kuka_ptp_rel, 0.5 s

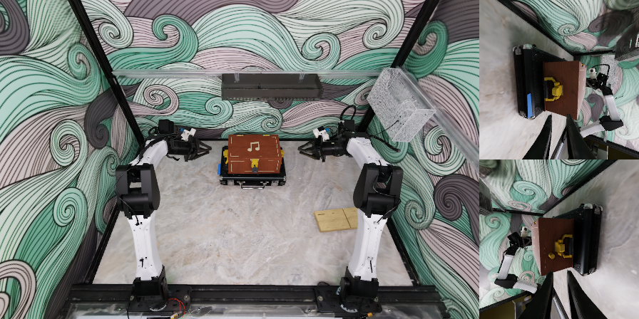R joints -7 131 112 -47 -62 19, 519 -215 167, 30 86 -42, 0 -44 -90, 21. L joints 3 128 107 -38 61 -26, 519 181 168, 29 -86 -41, 0 -43 90, 21. Camera -139 40 871, 65 1 -76, 0 -100 0

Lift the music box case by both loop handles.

R: PTP_REL {A1 -0.01, A2 0.11, A3 0.24, A4 -0.25, A5 0.00, A6 -0.05}
R: GRIP(20.5)
L: PTP_REL {A1 -0.01, A2 0.09, A3 0.26, A4 -0.19, A5 -0.01, A6 0.00}
L: GRIP(19.9)
